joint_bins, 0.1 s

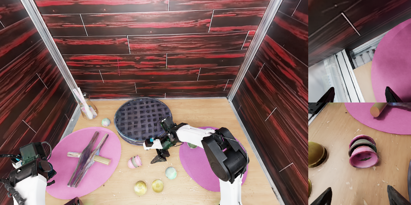R joints 32 114 72 -33 -51 -68, 263 17 63, -27 74 -61, 95 31 -4, 77. L joints 35 47 44 -61 -32 -18, 98 481 160, 0 65 -76, 87 -37 -31, 69. Camera -75 -27 796, 70 3 -71, 2 -100 -3

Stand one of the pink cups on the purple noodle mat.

128 129 127 130 127 129 206 128 128 128 128 128 128 190
